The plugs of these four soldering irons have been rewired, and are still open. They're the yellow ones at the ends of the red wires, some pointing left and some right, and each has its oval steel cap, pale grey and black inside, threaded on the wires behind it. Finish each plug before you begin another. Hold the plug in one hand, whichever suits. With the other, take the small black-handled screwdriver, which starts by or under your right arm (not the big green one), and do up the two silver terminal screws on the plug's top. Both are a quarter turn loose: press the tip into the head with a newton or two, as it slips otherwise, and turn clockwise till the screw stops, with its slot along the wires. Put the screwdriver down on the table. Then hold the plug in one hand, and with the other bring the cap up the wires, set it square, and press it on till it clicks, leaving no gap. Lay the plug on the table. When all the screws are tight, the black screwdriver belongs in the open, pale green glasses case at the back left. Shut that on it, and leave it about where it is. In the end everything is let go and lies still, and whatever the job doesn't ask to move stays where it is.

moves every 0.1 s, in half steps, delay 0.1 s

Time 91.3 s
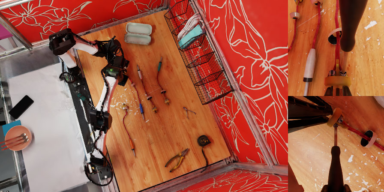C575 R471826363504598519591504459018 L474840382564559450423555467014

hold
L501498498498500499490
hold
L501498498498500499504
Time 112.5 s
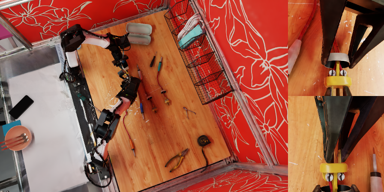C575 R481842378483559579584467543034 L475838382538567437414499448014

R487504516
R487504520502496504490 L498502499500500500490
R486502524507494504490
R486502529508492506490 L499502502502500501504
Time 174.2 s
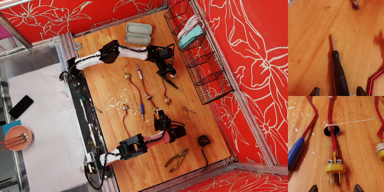C575 R527841317469550581594502535042 L549840369552560439425498434043

R497502501 L502496501
R497502501 L502496501
R497502501 L501496503
R497502501
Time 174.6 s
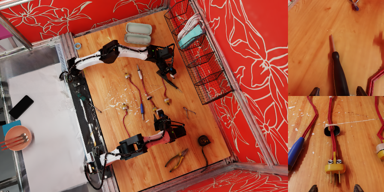C575 R527841317469550581593501536042 L550840369552559438424499435043

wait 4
R494514508 L501510491500490500500
R493524517500498500500 L504522483500482500500
R492532523 L504532483502474501500
R495536526500496500500 L514512483503470495500
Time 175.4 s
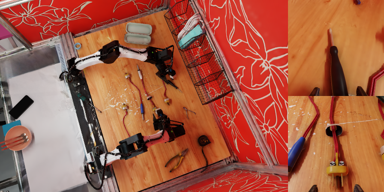C575 R526843319468550580593499538042 L548847368553560440427496431043

R498532518 L518496490503472495500
R501526513 L514500497502474497500
R504514508499502502496 L508498506503480499500
R505506503 L502498511503484502500
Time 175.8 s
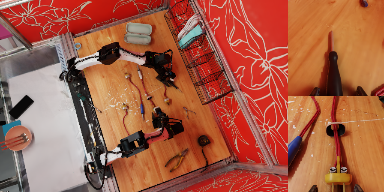C575 R525846321466550580592499539041 L551847365560558445433498425043

R502506501499502504490 L501498510505488503494
R503506499499502504492 L498498511505490503494
R503506499499502504489 L497498508505492503492
R503506499499502504493 L496498507504492505495
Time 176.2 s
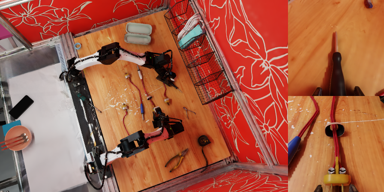C575 R525847322466550580592499539030 L551847366562558446435499424037

R503504499499502504491 L494498506502494504492
R504498501499502502494 L495498504502496504495
R504496501500502500493 L496498502501498503492
R504494501500502500495 L498500499500500500494
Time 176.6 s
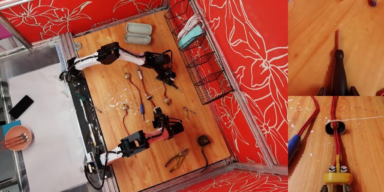C575 R525848321466550580592501539018 L551847366562560449438499422026

R504494501501500498493 L498500499500500500489
R504496501501500498495 L498500496500502500491
R503496502501500498494 L499500497500502500488
R502496501501500498494 L499500497500502500489
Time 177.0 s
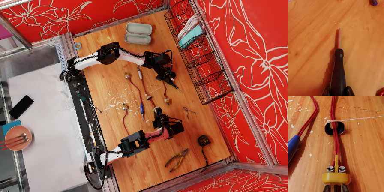C575 R525848321466550580592501539014 L551847367562560450438499422019

R502496501501500498495 L499500497500502500490
R502498501501500498504
hold
hold
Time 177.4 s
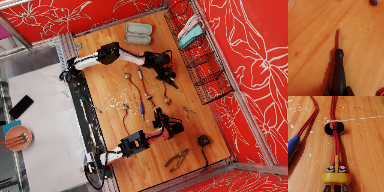C575 R525848322466550580592501539014 L551847367562560450438499422019

hold
R500496500501500496500 L499488497
R497494498499502490500 L499476497
R492490497499502480500 L491448492489492509490
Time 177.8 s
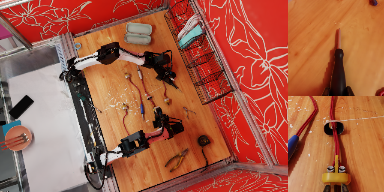C575 R525848322467550580592500538014 L551847367562560450438498422019

R489484495497502472500 L484418485480484520490
R491480496497504465500 L462396470465472532490
R496478499499504458500 L445380459455464540490
R497476501500504457500 L428388450449456545490
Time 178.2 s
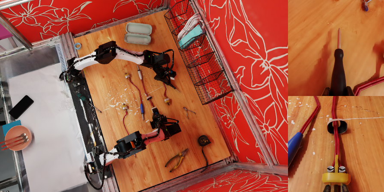C575 R522847320474554580592490537014 L544837363556564448448479418019

R502476501500504457500 L418410446444454552490
R503476502500504457500 L414434446442452555490
R503476502501504455500 L414446446443450558490
R503476502501504455500 L417448448441450557490
